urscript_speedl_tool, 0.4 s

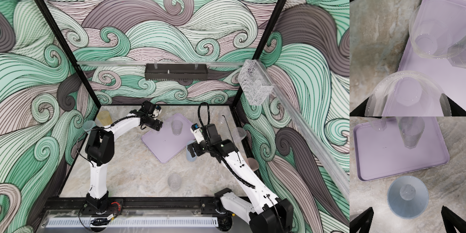R 119 690 389, -29 81 52, 87 0 49, 96. L -130 781 599, 24 86 45, 88 1 -48, 83. Camera 879, 0 76 65, 100 0 0

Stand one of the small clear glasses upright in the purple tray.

speedl(in_tool([-0.001, -0.001, 0.000, 0.01, 0.00, 0.01]), a=5) # right
rq_move(0) # right
speedl(in_tool([0.004, 0.002, -0.002, -0.01, 0.02, -0.01]), a=5) # left
rq_move(65) # left
